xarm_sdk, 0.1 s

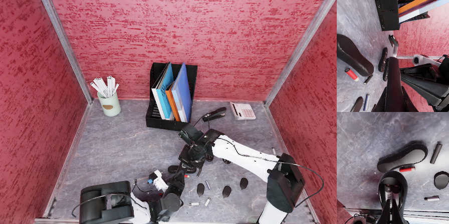R 250 -9 122, 4 29 -96, -47 -84 -27, 3. L 207 13 113, 89 -42 -18, 13 -15 98, 20. Camera -111 81 910, 65 -1 -76, -1 -100 1
right.set_servo_cartesian([250.0, -8.8, 121.9, -164.2, 5.7, -27.3])
right.set_gripper_position(22)
left.set_servo_cartesian([206.9, 12.9, 112.5, 100.6, -4.2, 63.8])
left.set_gripper_position(177)

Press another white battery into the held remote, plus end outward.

right.set_servo_cartesian([244.0, -14.7, 110.2, -168.3, 7.5, -27.4])
right.set_gripper_position(21)
left.set_servo_cartesian([205.0, 3.0, 114.1, 98.0, -0.4, 61.9])
left.set_gripper_position(0)
